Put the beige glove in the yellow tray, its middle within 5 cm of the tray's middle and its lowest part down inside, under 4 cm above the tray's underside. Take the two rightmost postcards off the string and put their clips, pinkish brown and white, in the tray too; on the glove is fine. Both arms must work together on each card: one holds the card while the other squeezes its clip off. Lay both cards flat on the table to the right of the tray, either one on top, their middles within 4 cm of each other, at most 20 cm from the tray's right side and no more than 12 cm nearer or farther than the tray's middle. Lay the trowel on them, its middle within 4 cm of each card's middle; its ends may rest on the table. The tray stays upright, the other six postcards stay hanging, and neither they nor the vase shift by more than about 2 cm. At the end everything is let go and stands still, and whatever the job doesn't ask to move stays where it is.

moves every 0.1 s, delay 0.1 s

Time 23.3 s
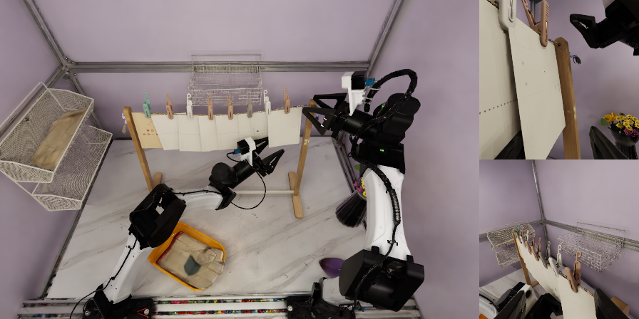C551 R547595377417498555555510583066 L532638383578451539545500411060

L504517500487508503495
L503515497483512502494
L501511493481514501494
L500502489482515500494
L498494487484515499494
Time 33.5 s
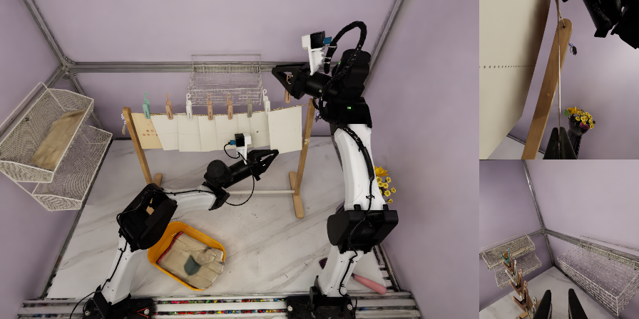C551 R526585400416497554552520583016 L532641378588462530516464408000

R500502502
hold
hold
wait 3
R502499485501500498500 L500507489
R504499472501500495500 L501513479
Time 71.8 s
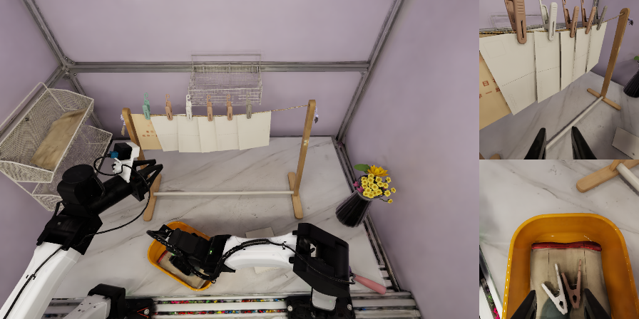C551 R459688318443575532549500587047 L446630356561518577578498438023

R579492502492502488500
R585503501491501486500
R583503498491500486500
R580501496491498488500
R579500495491498488500
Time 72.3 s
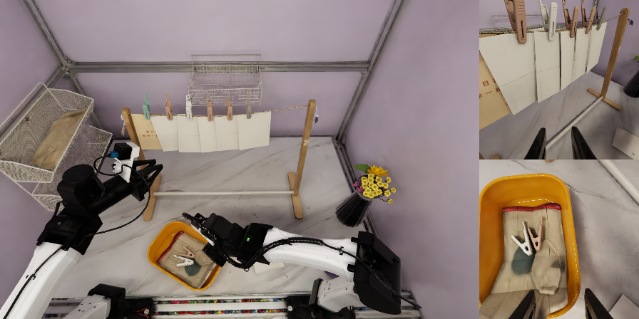C551 R487687322455584530555500583047 L446630356561518577578498438023

R580501494490498488500
R580502492490497488500
R580503490489496488500
R579504488489495488500
R578504485488494488500
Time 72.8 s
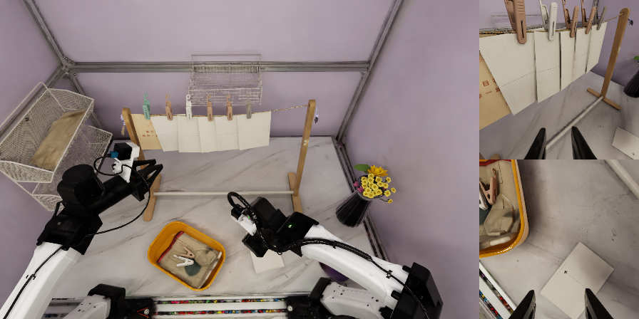C551 R518686326468591527562499579047 L446630356561518577578498438023

R576505483487493489500
R575505479487492490500
R572505476487491491500
R568504472488490493500
R565504470489489494500
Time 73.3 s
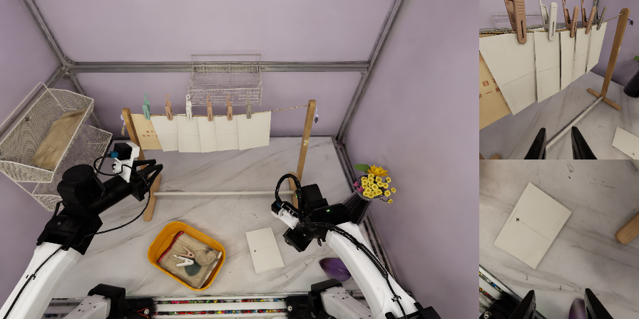C551 R555689326486598517568498573047 L446630356561518577578498438023

R562505467490488495500
R558507465490487496500
R556511461490487496500
R554514459490487496500
R552516456491488497500
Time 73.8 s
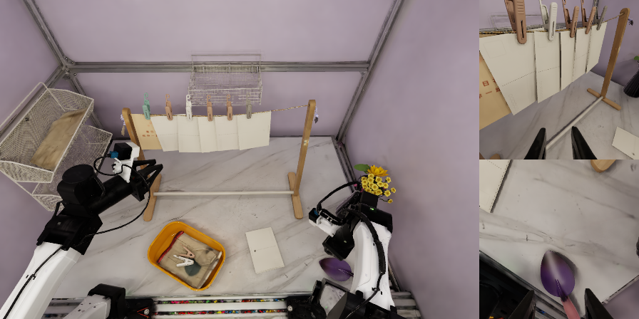C551 R581692318494599509570498571047 L446630356561518577578498438023

R550516457492488497500
R547515462494488497500
R543514467495488497500
R531510476496488498500
R521507483497490498500
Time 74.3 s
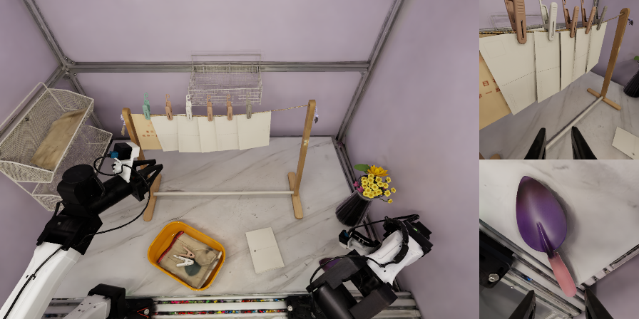C551 R604699303500600499568500573047 L446630356561518577578498438023

R508502490499492500500
R500499494500494501500
R494498495500496503500
R492498496499497504500
R491498496499498504500
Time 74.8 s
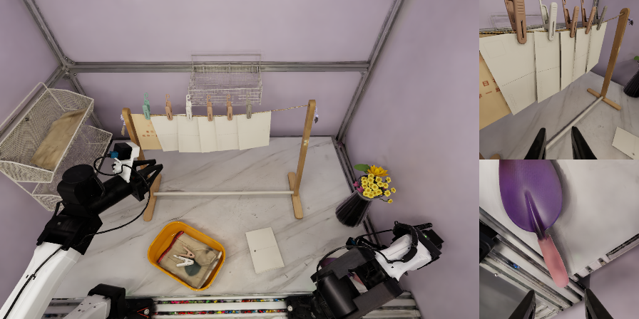C551 R607700302504600499563498577047 L446630356561518577578498438023

R490498496499499504500
R490498497499499504500
R491498497500500504500
R494498498
R497498500
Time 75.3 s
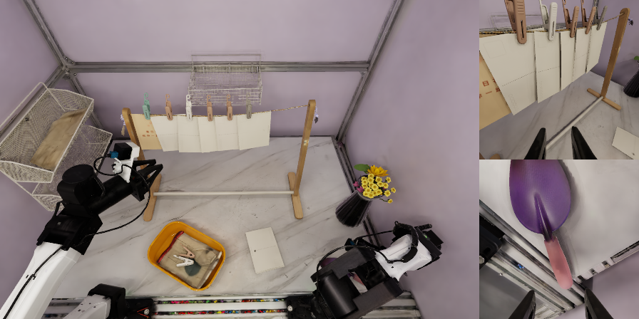C551 R605700300500600497563502578047 L446630356561518577578498438023

R499498502
R500498503
R501498503
R501499502
R502499502
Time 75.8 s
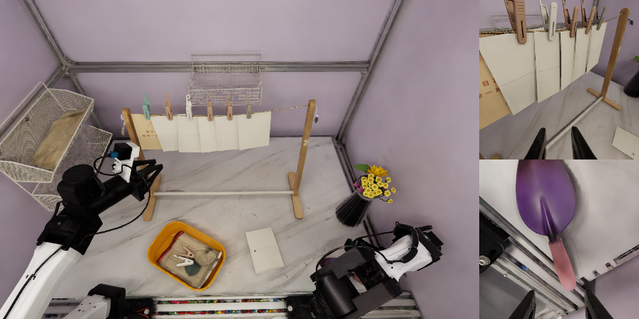C551 R604700301499600498563502578047 L446630356561518577578498438023

R502499501
R502499501
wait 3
R499514501500499499500
R497525501
R496533500499498500500
R496532501
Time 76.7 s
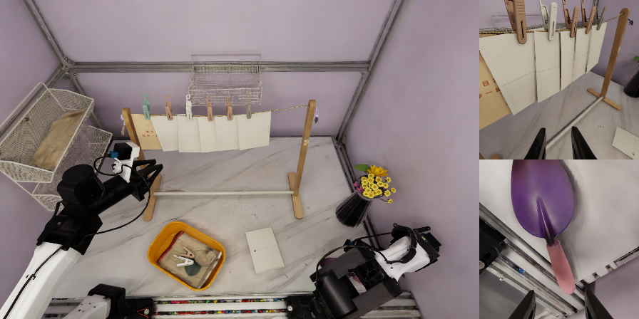C551 R603705300499600498562502578047 L446630356561518577578498438023

R500521502
R501519502
R501518501
R498520500
R497519500
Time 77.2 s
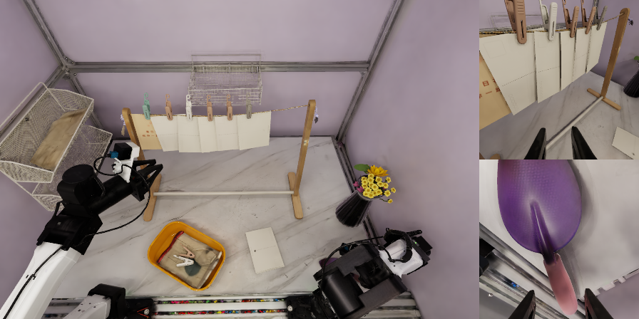C551 R604710301501600499562501579047 L446630356561518577578498438023

R498517500
R498517500
R497517499
R496516499
R496512499500500501494
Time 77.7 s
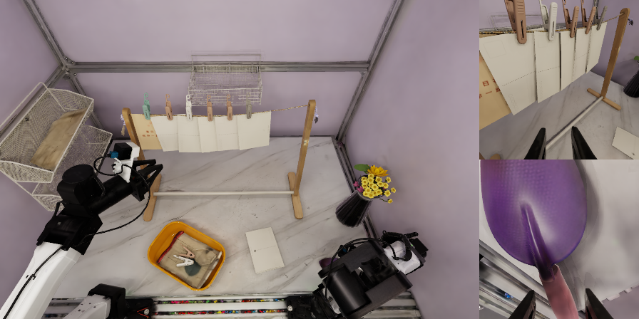C551 R604714301501600499561500579046 L446630356561518577578498438023

R496509499500500501494
R496508499499500501488
R495508498499500502488
R494508498499500502488
R495506498499500502488
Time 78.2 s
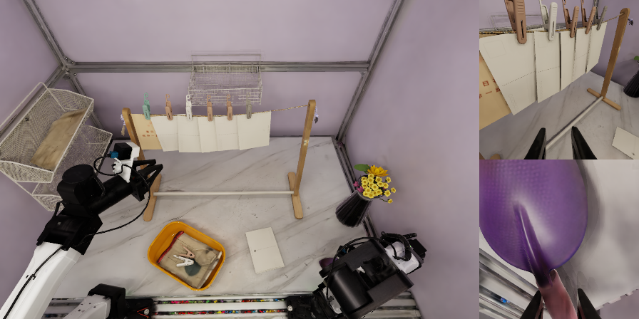C551 R604716301501600499561500579028 L446630356561518577578498438023

R497503499499500501488
R498502499499500501488
R498502499499500501488
R498502499500500501494
R498502499500500501494
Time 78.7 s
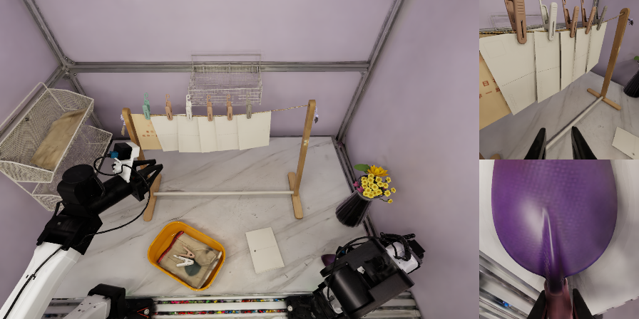C551 R604716301501600499561501579024 L446630356561518577578498438023

R498502499500500501494
R498502499500500501504
R499502500
R498502499
R498502499
R498502499
R498502499
R498502499
R491482504
R484462508500501501500
R471459511500504501500
R465464512500508499500
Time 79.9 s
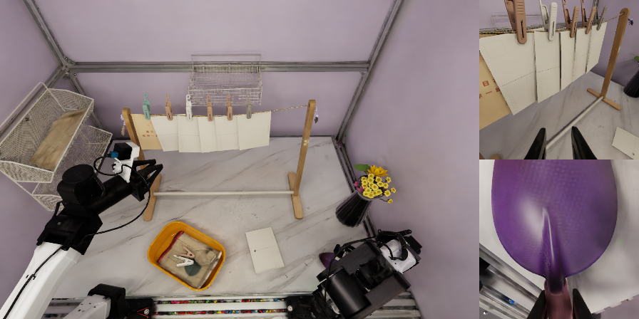C551 R601710304502600500560499580024 L446630356561518577578498438023

R457477507499510502500
R453488504497513504500
R453494502497516503500
R453498502498517502500
R456497503498518501500
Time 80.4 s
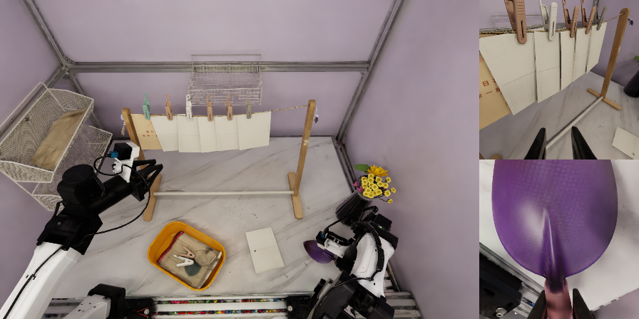C551 R581705310501600500564500577024 L446630356561518577578498438023

R458497504499520500500
R460497506499520500500
R461498506500521500500
R461497508500522499500
R462498510501522499500
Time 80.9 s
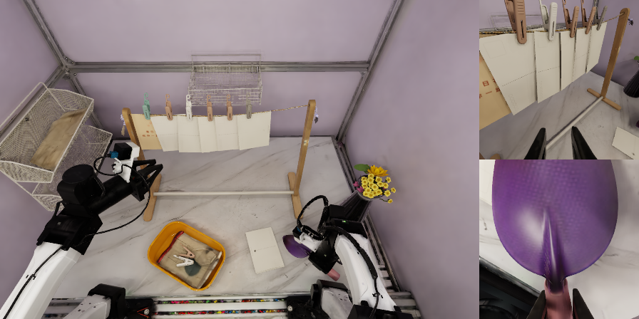C551 R562706312500600497571502570024 L446630356561518577578498438023

R461497513502522499500
R461495519504522499500
R460493525507521500500
R458492528508520501500
R456492528508520501500
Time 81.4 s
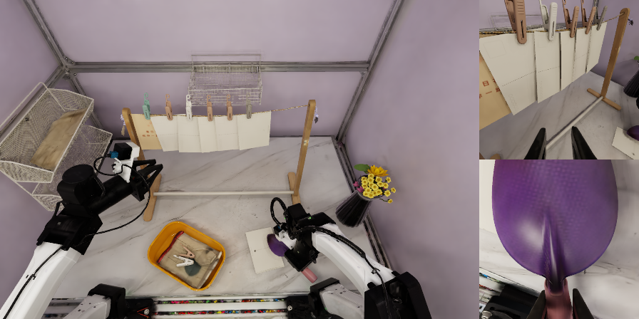C551 R547708314503600493581502558024 L446630356561518577578498438023

R454492527507518502500
R455496527507517502500
R460499525507516503500
R465500522507514503500
R471498520507511503500
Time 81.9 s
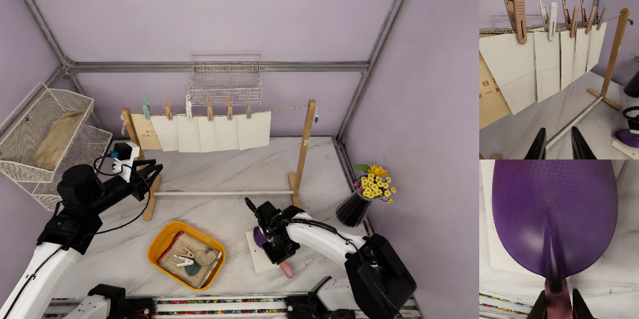C551 R533711318504600493589500546024 L446630356561518577578498438023

R478500518507508504500
R485502517507506504500
R490504515506504503500
R492505512505502502500
R494506509504501502500
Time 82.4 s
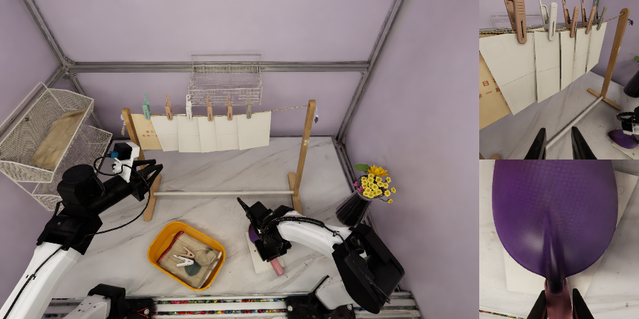C551 R530713321502600496591500541024 L446630356561518577578498438023

R495506508504501502500
R495506508504501502500
R495505508504501502500
R495502508503500502500
R496502507503500501500
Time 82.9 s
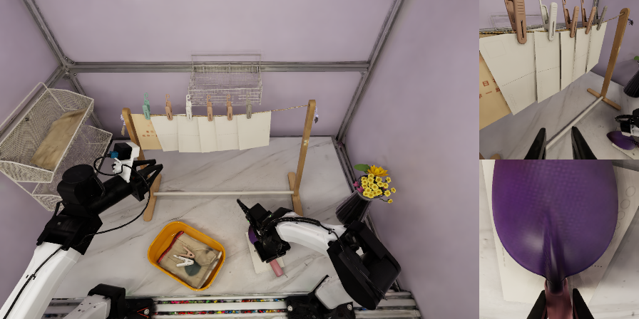C551 R530715320502600496591500541024 L446630356561518577578498438023

R496502507503500501500
R496502507503500501500
R496502507503500501500
R496502507503500501500
R496502507503500501500
R496502507503500501500
R496501507503500501523
R496500507503500501523
R496497507503500501515
R497492505
R498480505
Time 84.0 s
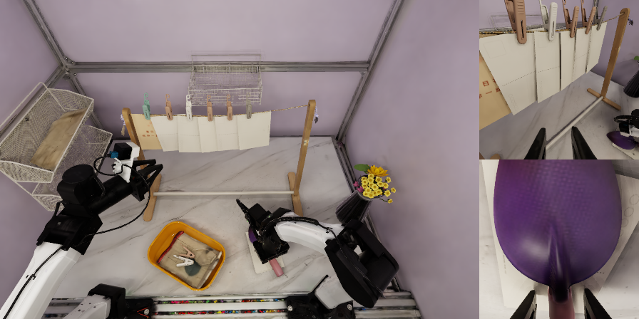C551 R529716321501600497591500541045 L446630356561518577578498438023

R498468505
R505448506503501501500
R512433506503501501500
R525431502
R535436498
